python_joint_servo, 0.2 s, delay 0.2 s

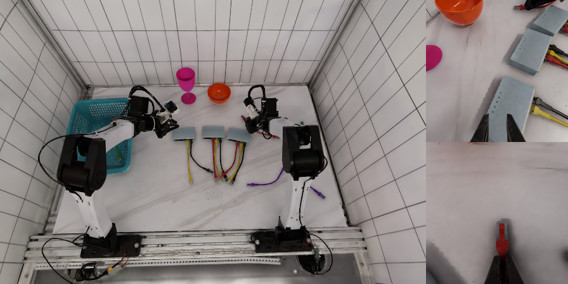R joints 3 124 76 -4 -18 -21, 515 -230 14, 56 33 -76, 50 -86 -1, 5. L joints -13 117 76 -10 37 37, 460 95 84, 35 -70 -63, -89 -45 1, 16. Camera -81 -39 915, 48 -2 -88, -3 -100 1
right.servo_j([0.045, 2.168, 1.331, -0.073, -0.317, -0.373])
right.gripper.move(0.005)
left.servo_j([-0.229, 2.039, 1.333, -0.181, 0.641, 0.639])
left.gripper.move(0.016)

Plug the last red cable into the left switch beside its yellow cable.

right.servo_j([0.049, 2.059, 1.422, -0.334, -0.298, -0.355])
right.gripper.move(0.000)
left.servo_j([-0.224, 2.060, 1.353, -0.187, 0.643, 0.645])
